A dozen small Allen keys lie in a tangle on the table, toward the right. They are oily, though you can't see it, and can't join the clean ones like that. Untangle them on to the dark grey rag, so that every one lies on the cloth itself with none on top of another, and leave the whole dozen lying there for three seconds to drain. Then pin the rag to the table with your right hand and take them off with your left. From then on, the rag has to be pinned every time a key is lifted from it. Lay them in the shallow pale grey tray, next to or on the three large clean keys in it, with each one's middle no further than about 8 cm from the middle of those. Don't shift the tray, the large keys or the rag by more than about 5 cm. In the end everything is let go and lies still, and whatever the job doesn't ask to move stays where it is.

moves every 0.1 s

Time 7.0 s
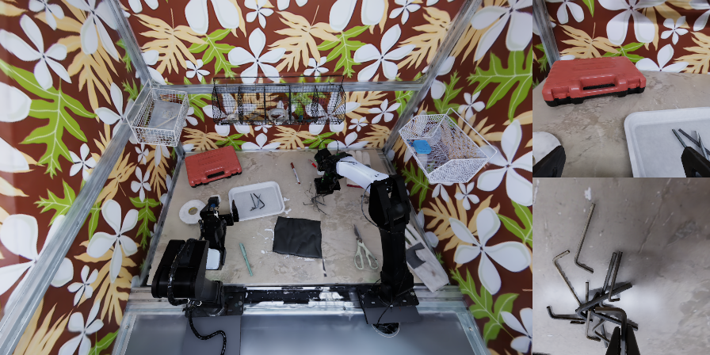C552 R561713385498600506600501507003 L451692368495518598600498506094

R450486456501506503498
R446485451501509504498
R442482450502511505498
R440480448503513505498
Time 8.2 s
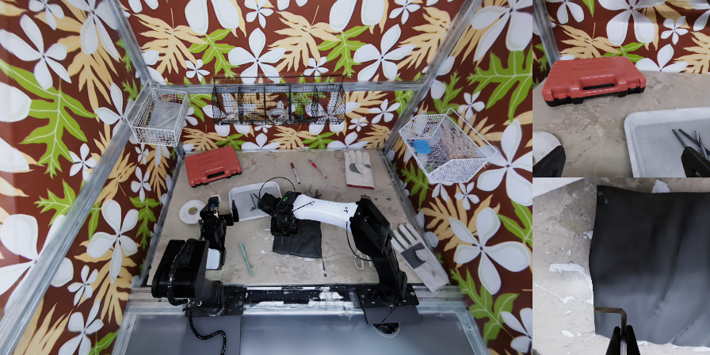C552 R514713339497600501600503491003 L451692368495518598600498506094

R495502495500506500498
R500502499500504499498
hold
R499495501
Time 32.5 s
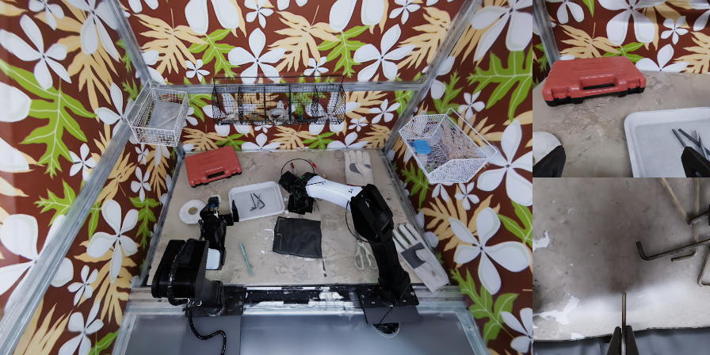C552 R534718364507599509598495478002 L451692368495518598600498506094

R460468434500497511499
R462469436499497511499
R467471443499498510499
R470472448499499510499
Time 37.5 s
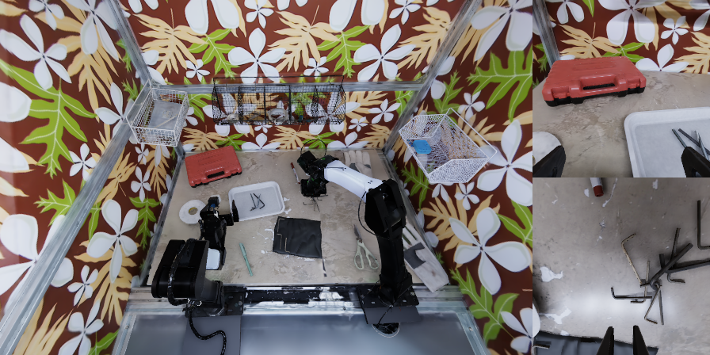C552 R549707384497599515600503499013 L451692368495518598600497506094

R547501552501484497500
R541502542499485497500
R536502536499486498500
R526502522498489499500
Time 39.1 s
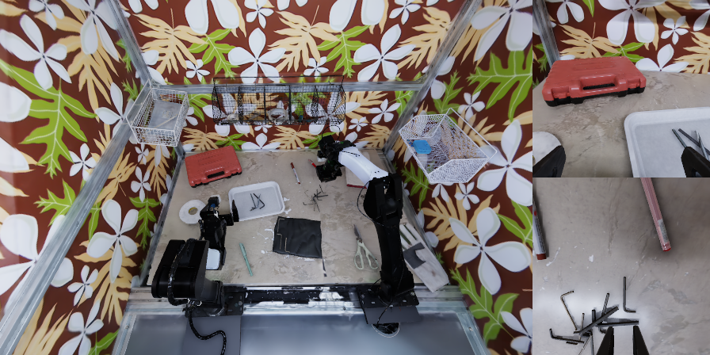C552 R566707402497599515599500516013 L451692368495518598600497506094

hold
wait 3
R502513499497501499500
R502523498495501498500
R502530497494501498500
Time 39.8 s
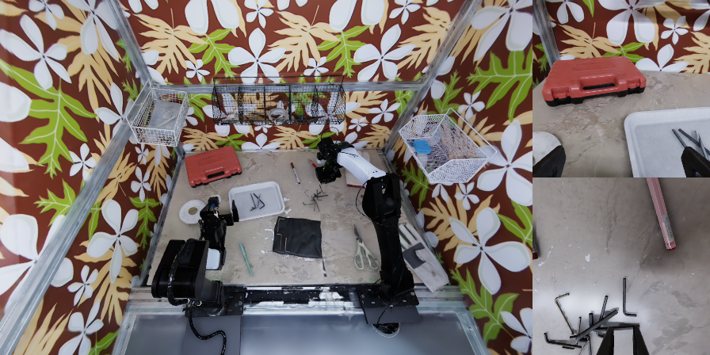C552 R566711401498599511599500516013 L451692368495518598600497506094

R502525498495501498500
R501517499
R501512501499501499500
R501511501
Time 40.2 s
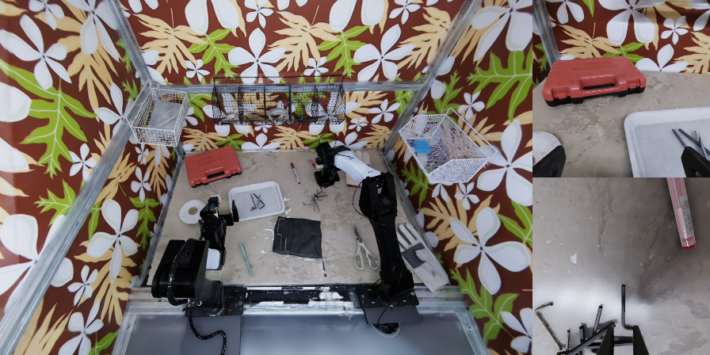C552 R566717400500600507599499516013 L451692368495518598600497506094

R501512502499501499500
R501512502
R500512502
R500509503500501499500
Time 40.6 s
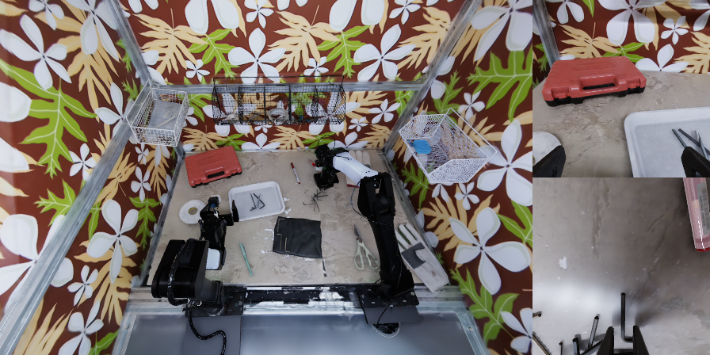C552 R567721400500600505599499516013 L451692368495518598600497506094

R500509503
R500507502
R500503503
R500502503
R500502503
R500502503
R500502503
R500502503
R500502503
R500502503
R500502503
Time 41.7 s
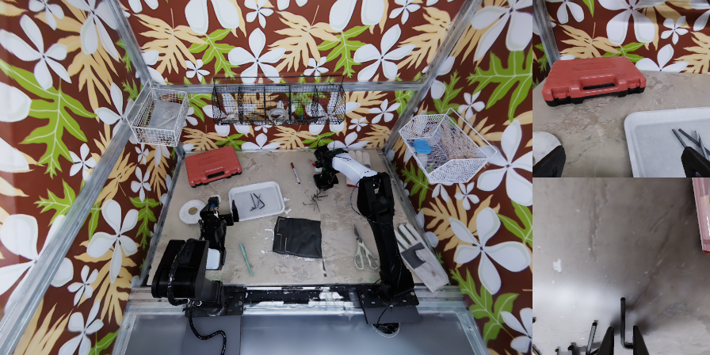C552 R567722400501600504599499516013 L451692368495518598600497506094

R499502503501500500487
R499502503501500500487
R501502502
R501502500
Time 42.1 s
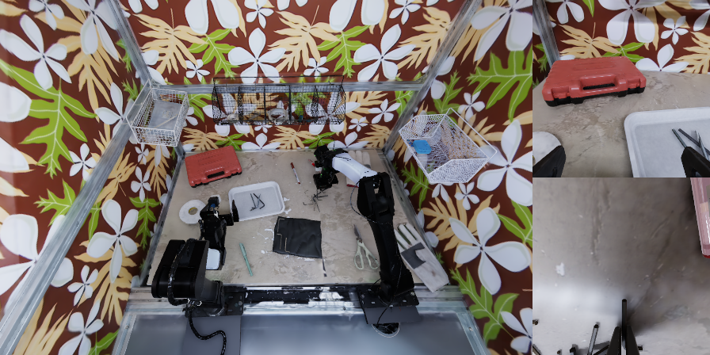C552 R566722400500600505599499516002 L451692368495518598600497506094

R501502500
R501502500
R501502500
R501502500
R501502500
R501502500
R501502500
R501502500
R501502500
R501496501
R501491501501500500498
R500479502503500501498
R500468502505500502498
R497460498506501502498
R495453493508501503498
R487453480507503504498
R480456471506504505498
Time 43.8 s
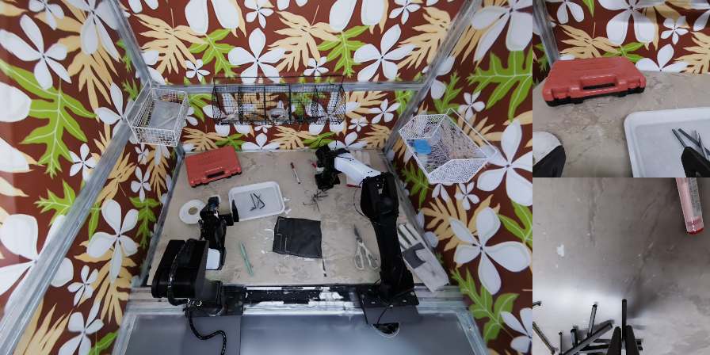C552 R567719396501600506599498514002 L451692368495518598600497506094

R467463459505506505498
R460470452503507506498
R454474446502510506498
R450473446502512506498
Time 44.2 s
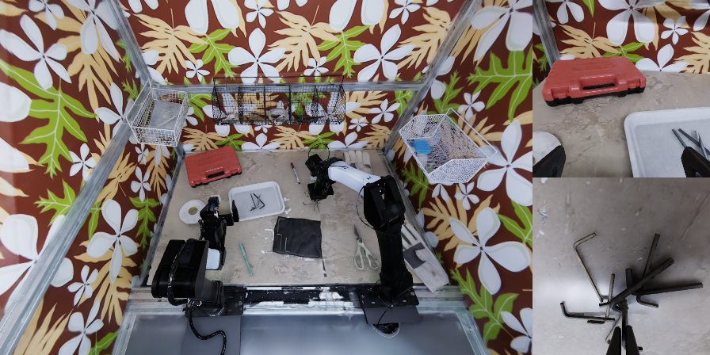C552 R555717380501600504600499510002 L451692368495518598600497506094

R445473447502513507498
R442473447502514507498
R441475450501515506498
R442476451499515505498
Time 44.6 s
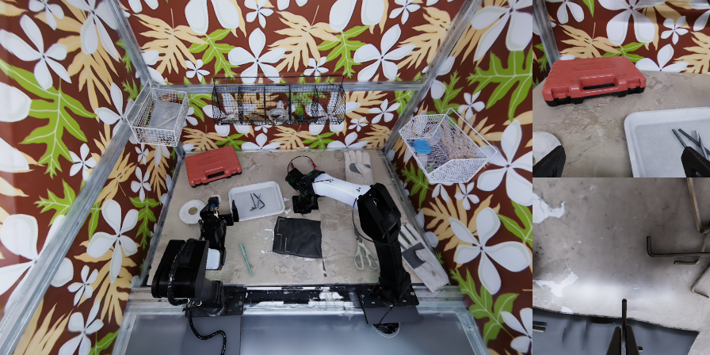C552 R535716363499600505600501501002 L451692368495518598600497506094

R446477457499515505498
R449477464499514504498
R461488471497513502498
R472497475495511499498
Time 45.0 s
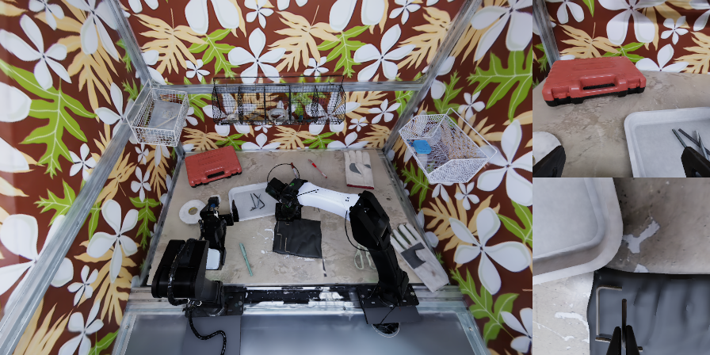C552 R518713354496600506600505492002 L451692368495518598600497506094

R488501482495508497498
R497499488495505498498
R501493493497503499498
R501488495
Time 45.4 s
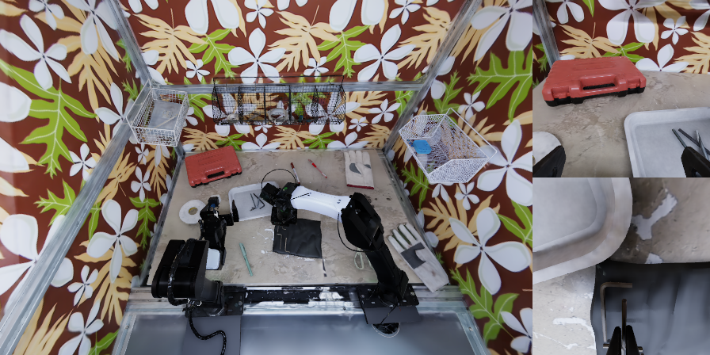C552 R515717351499600504599502487002 L451692368495518598600497506094

R501487495
R500487495
R500488495
R500487495
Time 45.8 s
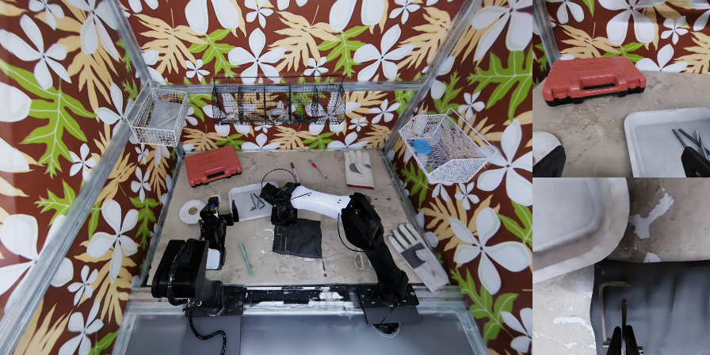C552 R516716351499600503599501486002 L451692368495518598600497506094

R500489495
R500491496
R500493497
R499493498
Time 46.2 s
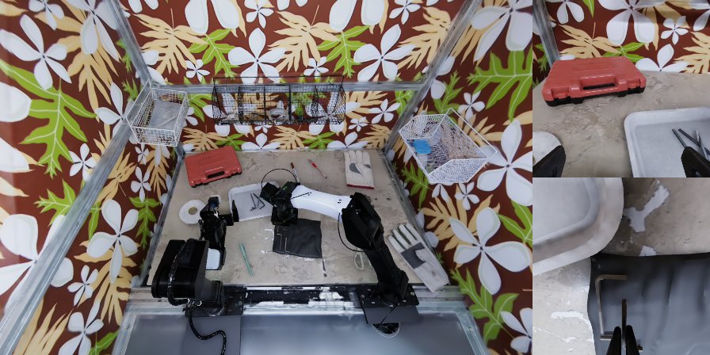C552 R516715350500600501599500486002 L451692368495518598600497506094

R498493500
R497493501
R498493501
R498493502
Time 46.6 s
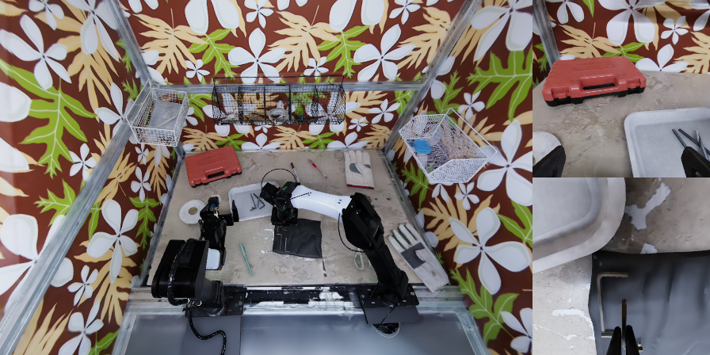C552 R516715350499600501599501486002 L451692368495518598600497506094

R499495501
R499497501
hold
hold
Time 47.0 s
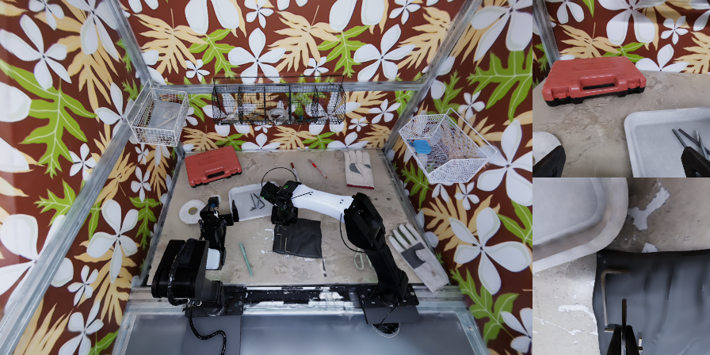C552 R516713350498600502599502486002 L451692368495518598600497506094

hold
R500507499499500499498
R500512498498500498498
R500517498498500497498
R501523498497500496498
R501525498497500496498
R501527498497500495498
R502525498497500496514
R502521499497500496511
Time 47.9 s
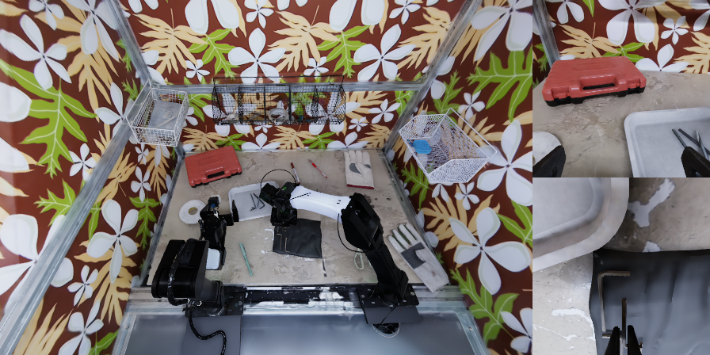C552 R516715349500600501599500486009 L451692368495518598600497506094

R501518499498501497508
R502518500498501497500
R502519499498500497500
R502519499498500497500
